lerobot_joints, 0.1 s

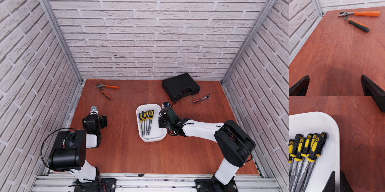R joints 40 101 54 -2 15 28, 362 -54 57, 64 22 -73, 16 -98 -15, 5. L joints 6 91 21 41 -13 6, 371 373 55, 83 30 -47, 24 -95 -19, 85. Camera -118 66 886, 63 0 -78, 0 -100 1
{"right_j1.pos": 40.3, "right_j2.pos": 100.9, "right_j3.pos": 54.1, "right_j4.pos": -1.7, "right_j5.pos": 14.8, "right_j6.pos": 28.4, "right_grip.pos": 6, "left_j1.pos": 6.0, "left_j2.pos": 90.8, "left_j3.pos": 21.3, "left_j4.pos": 41.2, "left_j5.pos": -13.2, "left_j6.pos": 5.9, "left_grip.pos": 100}

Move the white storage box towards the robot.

{"right_j1.pos": 40.3, "right_j2.pos": 101.0, "right_j3.pos": 54.1, "right_j4.pos": -1.9, "right_j5.pos": 15.7, "right_j6.pos": 28.4, "right_grip.pos": 0, "left_j1.pos": 6.0, "left_j2.pos": 90.8, "left_j3.pos": 21.3, "left_j4.pos": 41.2, "left_j5.pos": -13.2, "left_j6.pos": 5.9, "left_grip.pos": 100}
